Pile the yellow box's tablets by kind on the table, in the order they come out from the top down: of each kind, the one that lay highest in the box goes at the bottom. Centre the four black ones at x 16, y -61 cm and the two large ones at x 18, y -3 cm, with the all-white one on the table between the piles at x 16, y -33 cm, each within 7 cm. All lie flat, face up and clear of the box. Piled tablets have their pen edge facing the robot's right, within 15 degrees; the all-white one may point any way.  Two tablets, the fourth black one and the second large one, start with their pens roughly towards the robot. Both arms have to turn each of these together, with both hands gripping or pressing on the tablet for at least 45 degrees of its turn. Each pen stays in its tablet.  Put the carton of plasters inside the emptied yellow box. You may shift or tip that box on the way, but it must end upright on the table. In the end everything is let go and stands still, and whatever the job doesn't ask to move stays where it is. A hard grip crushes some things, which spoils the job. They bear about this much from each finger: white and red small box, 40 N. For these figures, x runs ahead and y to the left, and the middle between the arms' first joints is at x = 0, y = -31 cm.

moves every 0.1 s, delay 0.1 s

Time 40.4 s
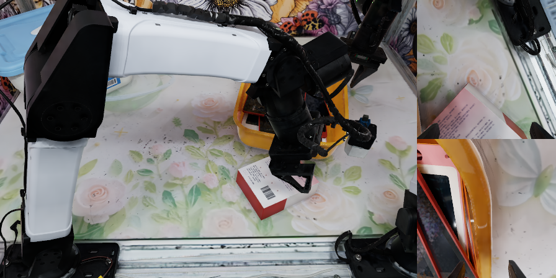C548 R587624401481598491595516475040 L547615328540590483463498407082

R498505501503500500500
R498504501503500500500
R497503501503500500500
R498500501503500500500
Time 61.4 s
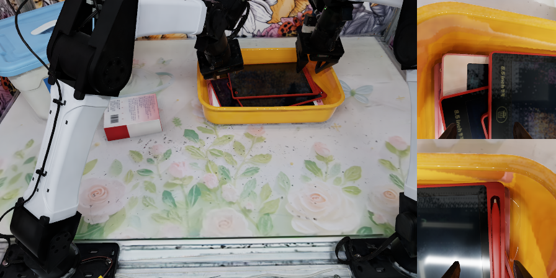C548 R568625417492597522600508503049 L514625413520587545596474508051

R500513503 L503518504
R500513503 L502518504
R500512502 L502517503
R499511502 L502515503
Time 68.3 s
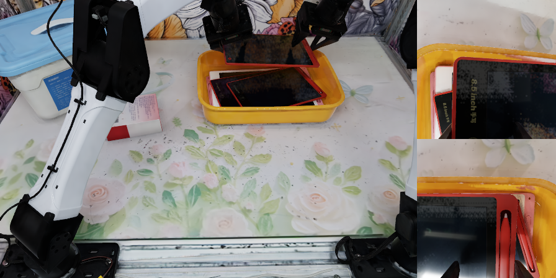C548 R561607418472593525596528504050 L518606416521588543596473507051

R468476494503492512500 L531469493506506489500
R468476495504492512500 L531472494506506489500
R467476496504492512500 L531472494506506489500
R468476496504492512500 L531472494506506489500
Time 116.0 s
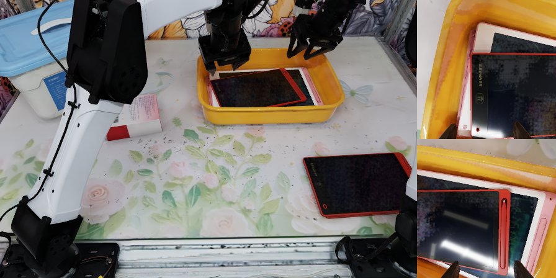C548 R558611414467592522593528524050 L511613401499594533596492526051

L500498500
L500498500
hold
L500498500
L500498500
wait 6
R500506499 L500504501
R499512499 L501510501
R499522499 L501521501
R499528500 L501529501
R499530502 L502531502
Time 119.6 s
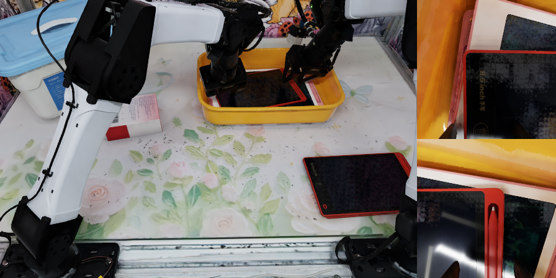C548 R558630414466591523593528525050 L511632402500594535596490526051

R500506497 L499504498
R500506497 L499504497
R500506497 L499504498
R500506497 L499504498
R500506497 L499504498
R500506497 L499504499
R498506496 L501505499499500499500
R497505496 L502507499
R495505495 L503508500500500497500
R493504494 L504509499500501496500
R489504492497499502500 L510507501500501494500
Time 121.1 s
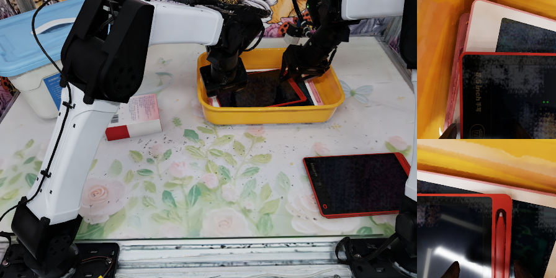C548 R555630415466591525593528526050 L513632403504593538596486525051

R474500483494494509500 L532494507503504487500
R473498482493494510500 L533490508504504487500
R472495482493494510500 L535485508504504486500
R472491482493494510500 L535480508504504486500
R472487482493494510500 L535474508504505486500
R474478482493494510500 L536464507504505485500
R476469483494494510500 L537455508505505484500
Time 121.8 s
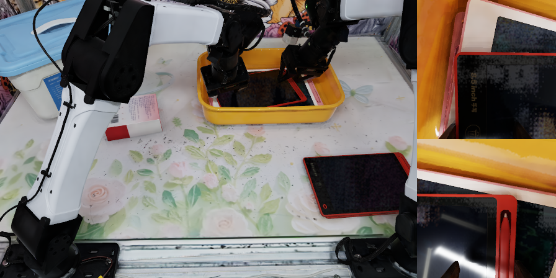C548 R555630414466591523593528525050 L513631402504593536596487525051

R478457485495494511500 L539443510507504482500
R480445490498494511500 L542435510508504480500
R479448494500494511500 L542442511508504480500
R481443494501494512500 L543436510509505478500
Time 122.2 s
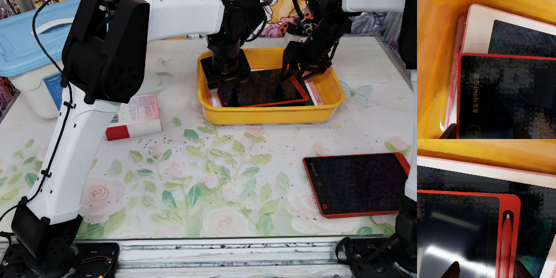C548 R556625412467593518593529523050 L513624402504594535596487526051

R482438493501494512500 L544431508509505477500
R480444493502493512500 L543437508509505478500
R481438493502493512500 L543427508509505476500
R479451490501493512500 L541439506508505478500
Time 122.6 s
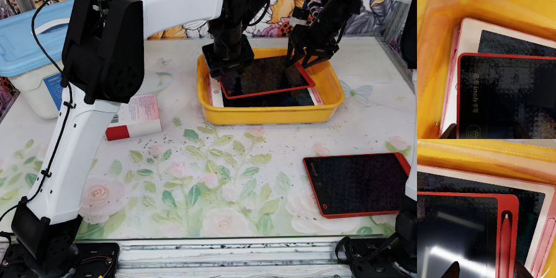C548 R558616413467593518593528523050 L515616402507593535595483526051

R480441489501493512500 L542429505509505476500
R479454488500493512500 L540441506509505478500
R477462488500493512500 L539450506508505479500
R476473487500493512500 L538460506508506481500
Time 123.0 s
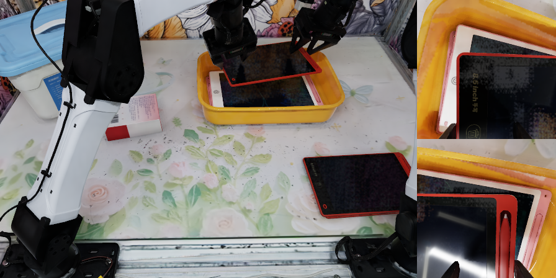C548 R559607414467592520593528523050 L517607403511592537594479526051

R475477487500493512500 L537464506508506481500
R475477489501493512500 L537464507508505482500
R475476490501493512500 L537464508509505482500
R475476490501493512500 L537464508509505482500
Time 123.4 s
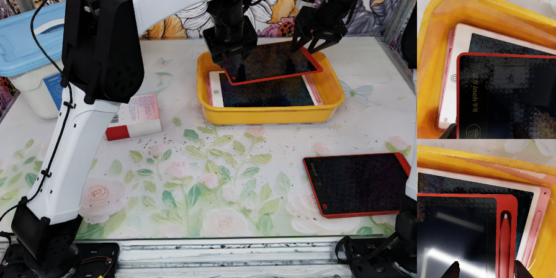C548 R559607413467593518593528523050 L517606402512593536594478526051

R475477490501493512500 L536469508509505482500
R475476491501493512500 L536470508508505482500
R474476492501493512500 L536470508508505482500
R474476492501494512500 L536470508508505482500
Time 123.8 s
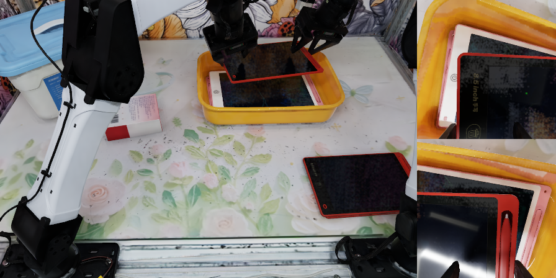C548 R559607412468593518593528523050 L517606402512593536594478526051

R474477493502494512500 L536470508508505483500
R474479493502494512500 L536470508509505483500
R474479493502494512500 L536470508508505483500
R474479493502494512500 L536471508508505483500
R474479493502494512500 L536471508508505483500
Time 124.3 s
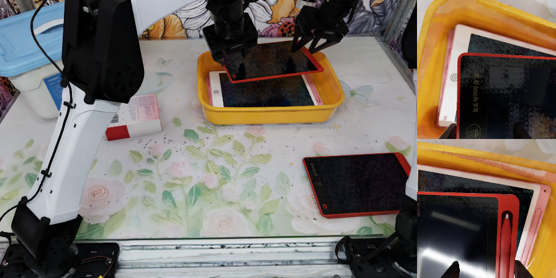C548 R559606412468593518593528523050 L517605402512593536594478526051

R474479493502494512500 L536472508508505483500
R474479493502494512500 L536472509508505483500
R483478481502495512500 L543474497508506483500
R491478468502496512500 L550475486508507482500
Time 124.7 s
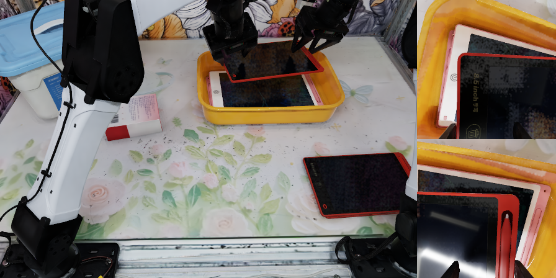C548 R559607412468593517593528523050 L517605402512593536594478526051

R495474464502497512500 L553476481508508482500
R498462465506498513500 L557470476509508482500
R499457469510498513500 L558463478511507480500
R498461468509498513500 L555461481511506480500
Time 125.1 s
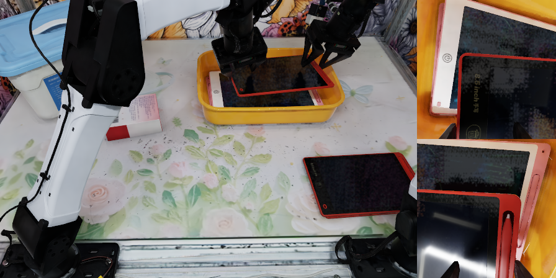C548 R566609400469594513594529518050 L523610392513594532595480523051

R498466466509498513500 L555462479511506480500
R499471466508498513500 L555463479511506480500
R498474467507498513500 L553464480511505480500
R499474467507498513500 L554462479511505480500
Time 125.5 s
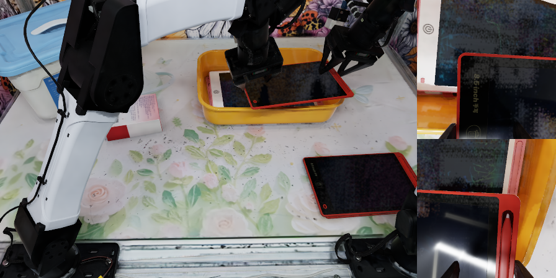C548 R573607389470594516595528515050 L530610382515594532596479518051

R499475466508498513500 L554461479510504481500
R498476467507498513500 L552461480510504481500
R498476465507498514500 L552461478509504480500
R498478464506498514500 L552462477509504480500
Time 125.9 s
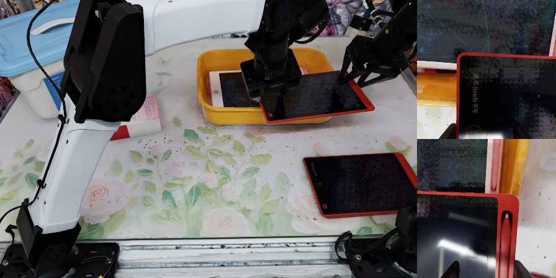C548 R580607379471594519596527511050 L537610373516593532596478515051

R497480463505498514500 L550462478508504480500
R498481462505498513500 L551462476508504480500
R498483460505498513500 L551462475508504480500
R497485460504498513500 L549463477508503481500
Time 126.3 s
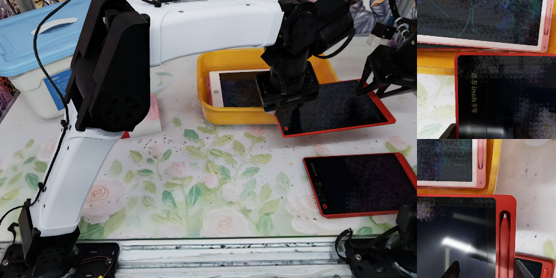C548 R587606369471593522596528508050 L544611363518593532597477511051

R497487458503498513500 L550464476507503481500
R498488457503498513500 L551466476507503481500
R495490459502498513500 L549467480506502481500
R493497459502498513500 L548478481506502482500
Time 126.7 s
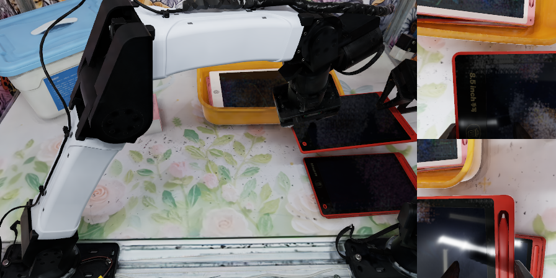C548 R594607358471593524596529504050 L551609352522592532596475507051

R491504460502498513500 L547491481505501483500
R487502467502497513500 L543493489505501483500
R486505470503497512500 L544505489504500484500
R487508472504497512500 L545513490504500484500
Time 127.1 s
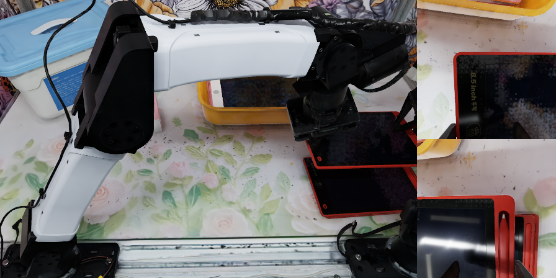C548 R598612349470593523595530503050 L555611345524592532596473505051

R485507475503498512500 L544510493504500484500
R485508476504498512500 L546512490504501483500
R487510477505498512500 L549512489504501482500
R485507479505499512500 L548504492504501481500
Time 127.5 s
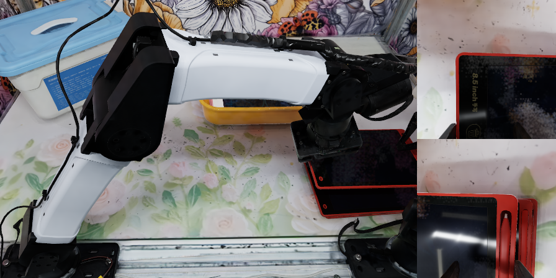C548 R601620341469592522595532501050 L558621340523592531597475504051

R483510483505498512500 L547507493504500481500
R481512487505498511500 L545508496504500481500
R479516488504499512500 L544508499505500480500
R478515492503499512500 L543507502505500481500
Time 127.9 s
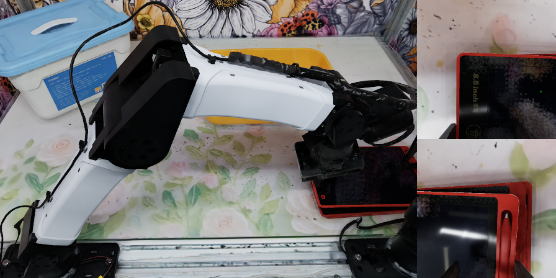C548 R603628337469592523595531501050 L560630336522593531597476504051

R477510495503499513500 L543500504505500480500
R477507496503500513500 L543493506505500479500
R477503495502500513500 L542489505504500479500
R476502495502500513500 L541489505504500480500
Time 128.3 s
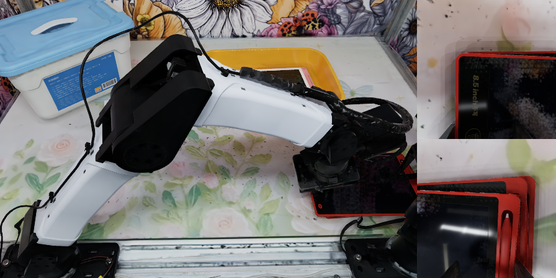C548 R603633337469592524595531503050 L560636337523592532597475504051

R477500494501500512500 L538488504503501482500
R479500494501500512500 L535488504503500483500
R486500497502501508500 L525488504503500488500
R492500499503501505500 L517489504503500491500
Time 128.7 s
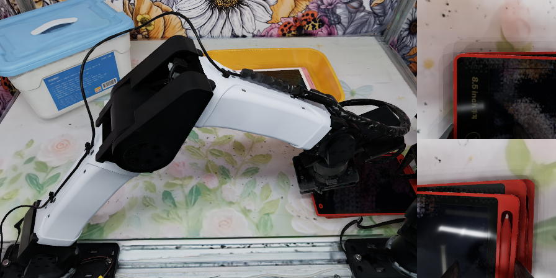C548 R603633338469592525595531503050 L560636337523592532596474504051

R493500499503501504500 L516489504503500492500
R498500501503501502500 L510490504502499494500
R501500502503501501500 L506490504502499496500
R504499504504501499500 L502490504502499498500
R506499505504500498500 L499490504502499499500
R508499505504500498500 L497490504
R510499506504500497500 L494489504502499500500
R513498506504500497500 L492489504
R514497505504500496500 L489488504502499501500
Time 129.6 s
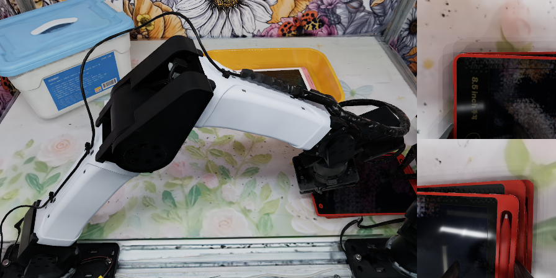C548 R603633338468591525595533503050 L560636337524592532596474504051

R515497505504500496500 L489488504
R514497505504500495500 L490488505
R514497505504500494500 L492488505
R514497505504500494500 L493488505
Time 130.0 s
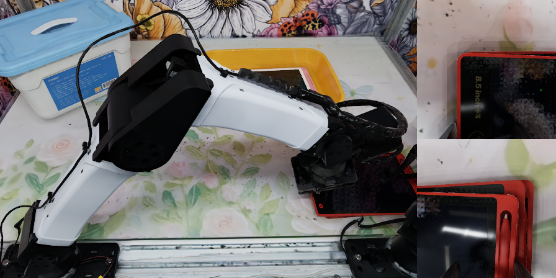C548 R604633338466590526594534503050 L560636336524592532596474504051

R514497505504500494500 L493488504
R514497505504501494500 L493488504
R514497506504501494500 L494488504
R514498505504501494500 L497489504
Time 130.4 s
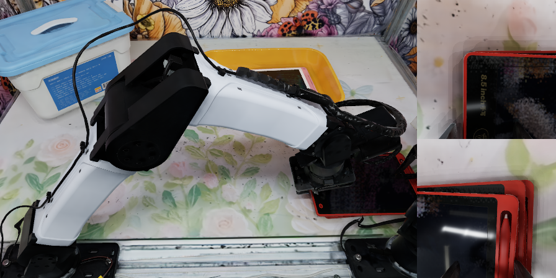C548 R604633338466590526594534503050 L558635336522592533597475504051

R514497505504501494500 L499493503
R514498505504501494500 L500498503
R514498505504501494500 L500501502
R514498505504501494500
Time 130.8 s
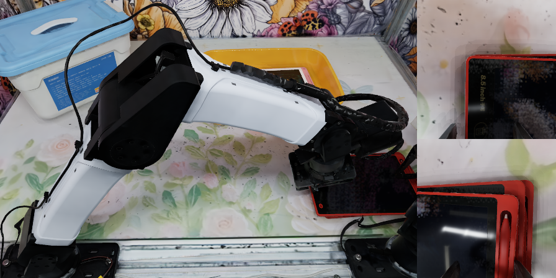C548 R604633338466590526594534503050 L558633337523591534596474504051

R514498505504501494500
R514498505503501493500
R515490505503501494500 L499494501
R517483505503501493500 L497487501
R517469509504501493500 L492473504
R515457511503501493500 L489458508501500500500
R504456516502501494500 L484454518501500500500
